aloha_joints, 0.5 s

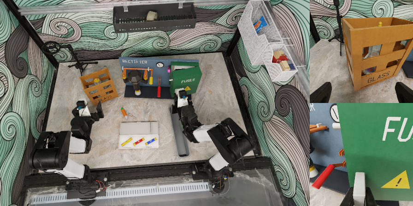R joints 28 92 21 61 20 4, 373 -168 136, 98 14 -16, 14 -99 0, 13. L joints -3 93 12 72 -1 -1, 367 289 111, 98 -3 -18, -3 -100 3, 95. Camera -103 -26 992, 46 -2 -89, -7 -100 -1
[-0.048, 1.632, 0.201, 1.251, -0.018, -0.025, 1.00, 0.494, 1.600, 0.365, 1.062, 0.343, 0.062, 0.14]

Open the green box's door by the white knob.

[-0.048, 1.632, 0.201, 1.251, -0.018, -0.025, 1.00, 0.157, 1.448, 0.218, 1.084, -0.306, -0.050, 0.00]
